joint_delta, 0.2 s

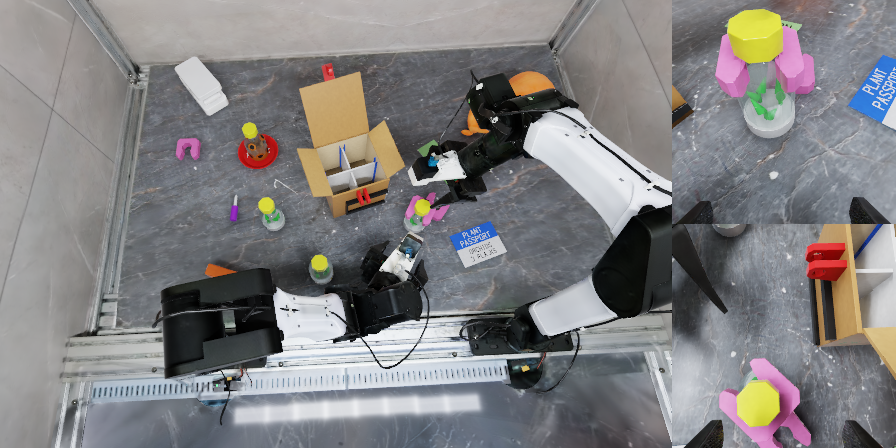R joints 15 95 73 -64 -34 -89, 276 -136 148, -9 55 -83, 97 23 5, 68. L joints -81 106 41 24 -39 -27, 168 -82 59, 71 -48 -51, -57 -82 -2, 73. Camera -21 53 804, 34 0 -94, -5 -100 -2

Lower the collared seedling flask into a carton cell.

R507514479491480472499 L513372503376651577501
